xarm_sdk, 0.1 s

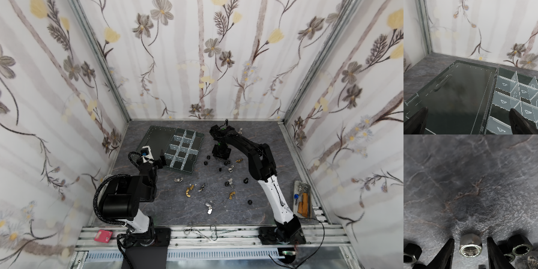R 414 -58 13, -3 0 -100, -35 -94 1, 37. L 377 323 132, 98 10 -16, 12 -98 12, 93. Camera -125 80 907, 63 -2 -77, -1 -100 2
right.set_servo_cartesian([413.6, -58.3, 13.4, 179.3, 1.3, -20.6])
right.set_gripper_position(335)
left.set_servo_cartesian([376.7, 322.7, 132.2, 142.8, -78.2, 43.6])
left.set_gripper_position(850)

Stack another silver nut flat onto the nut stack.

right.set_servo_cartesian([414.1, -59.0, 16.2, 179.4, 0.9, -20.8])
right.set_gripper_position(329)
left.set_servo_cartesian([376.8, 322.8, 132.4, 142.7, -78.3, 43.7])
